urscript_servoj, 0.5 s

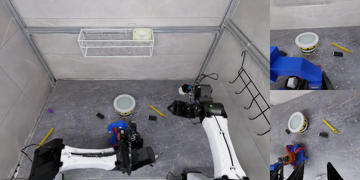R joints -4 69 71 -57 -27 7, 298 -251 249, 52 42 -74, 9 -89 -45, 41. L joints -80 103 70 -27 -70 -56, 225 -42 176, 95 0 -31, -1 -100 -5, 18. Camera -120 -51 885, 65 -1 -76, -2 -100 0
servoj([-0.0658, 1.2065, 1.2402, -1.0034, -0.4797, 0.1149]) # right
rq_move(138) # right
servoj([-1.3954, 1.7928, 1.2148, -0.4774, -1.2200, -0.9749]) # left
rq_move(204) # left

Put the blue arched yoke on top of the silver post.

rq_move(137) # right
servoj([-1.3961, 1.8453, 1.1247, -0.2430, -1.2578, -0.9415]) # left
rq_move(245) # left
